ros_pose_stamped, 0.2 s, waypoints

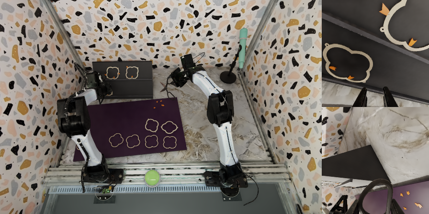R 541 -32 142, 40 59 -71, -46 -54 -71, 39. L 497 358 107, 72 -6 -69, 29 -88 38, 19. Camera -199 -11 928, 56 4 -82, 3 -100 -2
right_pose: {position: {x: 0.5412, y: -0.0318, z: 0.1420}, orientation: {x: -0.872, y: 0.303, z: -0.098, w: 0.371}}
right_gripper: {position: 0.0388}
left_pose: {position: {x: 0.4967, y: 0.3578, z: 0.1067}, orientation: {x: 0.895, y: 0.215, z: 0.371, w: 0.124}}
left_gripper: {position: 0.0193}

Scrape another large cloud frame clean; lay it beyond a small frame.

right_pose: {position: {x: 0.5412, y: -0.0318, z: 0.1424}, orientation: {x: -0.874, y: 0.305, z: -0.099, w: 0.366}}
right_gripper: {position: 0.0000}
left_pose: {position: {x: 0.5104, y: 0.3643, z: 0.1107}, orientation: {x: 0.867, y: 0.249, z: 0.412, w: 0.130}}
left_gripper: {position: 0.0194}
